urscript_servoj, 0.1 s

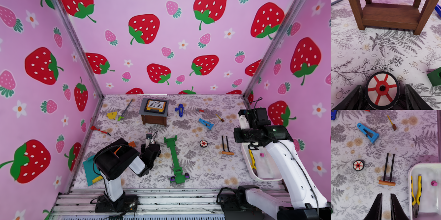R joints 3 62 66 -66 2 2, 259 -297 219, 49 0 -87, 0 -100 1, 15. L joints -40 104 20 48 -34 -22, 322 150 13, 86 -1 -51, -1 -100 1, 63. Camera -122 61 885, 64 0 -77, -1 -100 -1
servoj([0.0558, 1.0855, 1.1570, -1.1455, 0.0368, 0.0276]) # right
rq_move(215) # right
servoj([-0.7063, 1.8093, 0.3551, 0.8381, -0.5851, -0.3914]) # left
rq_move(84) # left

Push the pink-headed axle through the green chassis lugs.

servoj([0.1352, 1.1825, 1.2080, -1.1026, 0.0364, 0.0262]) # right
rq_move(98) # right
servoj([-0.7439, 1.5607, 0.3364, 0.5589, -0.6239, -0.4061]) # left
rq_move(86) # left
